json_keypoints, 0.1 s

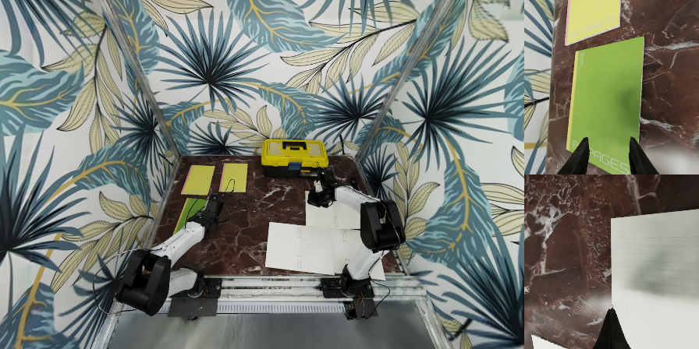R 375 -205 45, 30 30 -91, -13 -93 -35, 0. L 274 315 71, 53 42 -74, -1 -87 -50, 39. Camera -137 46 906, 63 -1 -78, 0 -100 1
{"right": {"points": [339.5, -240.6, 153.8, 376.8, -195.7, 48.4, 374.1, -214.3, 41.5]}, "left": {"points": [209.9, 265.2, 159.9, 273.3, 289.9, 56.7, 273.9, 341.1, 86.3]}}

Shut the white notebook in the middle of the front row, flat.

{"right": {"points": [339.3, -240.6, 153.7, 376.6, -195.5, 48.4, 373.9, -214.5, 41.4]}, "left": {"points": [209.9, 265.2, 159.8, 273.3, 289.8, 56.5, 273.9, 341.2, 86.3]}}
